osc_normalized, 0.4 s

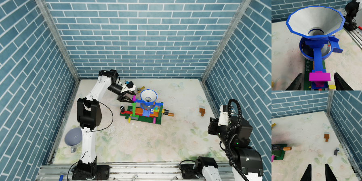R 186 -340 291, 83 -17 -53, -20 -98 1, 23. L 377 69 218, -21 -84 -50, -97 25 -1, 56. Camera -126 62 903, 64 -1 -77, -1 -100 1

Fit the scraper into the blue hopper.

[0.000, 0.000, 0.000, 0.000, 0.000, 0.000, 0.50, -0.001, -0.001, 0.003, 0.000, 0.000, 0.000, -0.18]
